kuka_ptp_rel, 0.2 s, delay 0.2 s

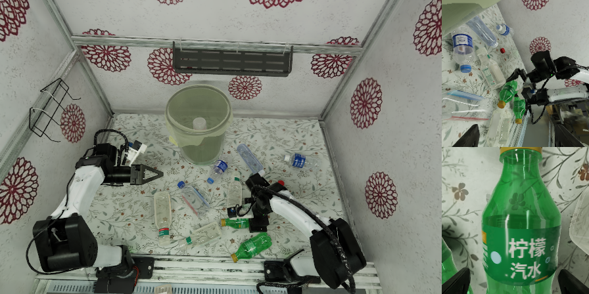R joints 30 83 46 -52 -14 -66, 177 -156 43, -8 22 -97, 99 11 -5, 84. L joints 9 84 63 -65 75 24, 270 186 233, 17 -95 -26, -44 -31 85, 70. Camera -92 -26 956, 56 0 -83, 2 -100 2

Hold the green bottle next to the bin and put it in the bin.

R: PTP_REL {A1 -0.06, A2 -0.14, A3 -0.05, A4 -0.02, A5 0.00, A6 -0.05}
R: GRIP(84.2)
L: PTP_REL {A1 0.00, A2 0.00, A3 0.01, A4 0.00, A5 -0.06, A6 0.00}
L: GRIP(70.3)
